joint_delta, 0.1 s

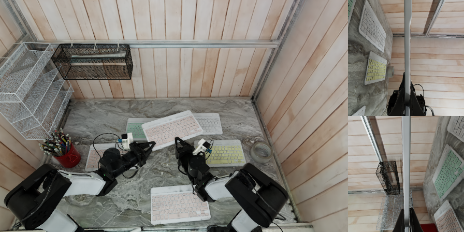R joints 41 90 22 68 19 93, 339 -86 179, 93 37 -3, -4 3 -100, 5. L joints -36 93 27 62 15 -90, 317 18 184, 63 -77 -5, 4 -3 100, 6. Camera -119 -60 908, 63 -2 -78, -2 -100 0

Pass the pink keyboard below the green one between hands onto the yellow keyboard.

R494509511502489497495 L500500500500498500494
